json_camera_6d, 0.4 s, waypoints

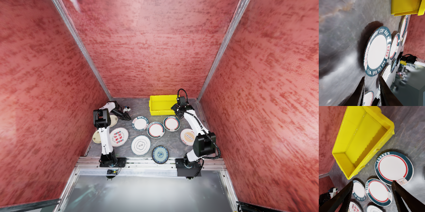R 149 49 881, -15 11 98, 65 76 1, 72. L -311 139 992, 74 55 39, 63 -35 -70, 29. Camera 924, 1 -63 -78
{"right": {"position": [0.149, 0.049, 0.881], "rotation": [0.749, -0.636, 0.185, 0.645, 0.764, 0.012], "gripper": 0.072}, "left": {"position": [-0.311, 0.139, 0.992], "rotation": [0.246, -0.762, 0.600, 0.628, -0.346, -0.697], "gripper": 0.029}}

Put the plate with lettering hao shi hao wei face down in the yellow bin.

{"right": {"position": [0.149, 0.049, 0.881], "rotation": [0.750, -0.635, 0.185, 0.644, 0.765, 0.012], "gripper": 0.071}, "left": {"position": [-0.310, 0.143, 1.000], "rotation": [0.230, -0.765, 0.602, 0.611, -0.368, -0.701], "gripper": 0.029}}
